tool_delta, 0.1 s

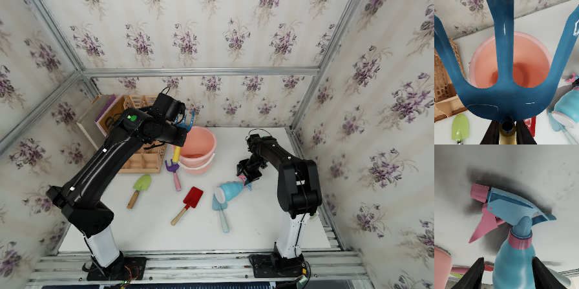R 123 734 402, -34 93 -12, 51 7 -86, 51. L -143 488 448, 16 81 57, 95 3 -31, 17. Camera 795, 0 76 65, 100 0 0

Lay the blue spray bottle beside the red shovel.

R506506518496495502501 L545502510501518495483
